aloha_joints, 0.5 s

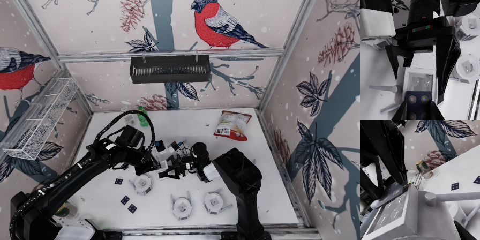R joints 32 116 45 68 -74 32, 255 35 144, -26 96 -1, 78 21 -59, 78. L joints -33 82 72 -53 23 30, 248 65 203, 14 -55 -82, -94 -34 6, 27. Camera -97 -62 895, 65 2 -76, 0 -100 -3
[-0.573, 1.426, 1.263, -0.922, 0.402, 0.526, 0.29, 0.551, 2.030, 0.785, 1.185, -1.293, 0.561, 0.81]

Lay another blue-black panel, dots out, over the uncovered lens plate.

[-0.589, 1.416, 1.249, -0.821, 0.442, 0.570, 0.24, 0.551, 2.030, 0.785, 1.174, -1.293, 0.561, 0.69]
